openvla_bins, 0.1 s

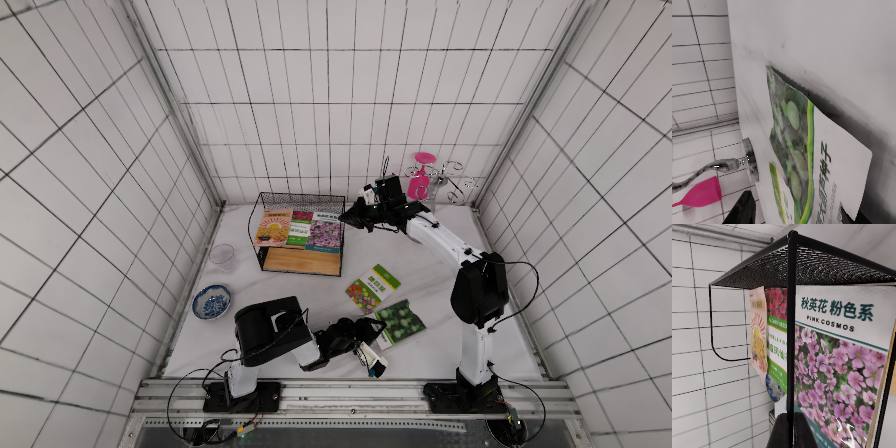R 21 -19 865, -82 9 57, 51 57 64, 5. L 132 324 843, 83 -5 56, -35 73 59, 46. Camera 889, 0 -65 -76

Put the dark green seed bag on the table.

128 128 128 128 128 128 0 124 129 126 128 129 127 138
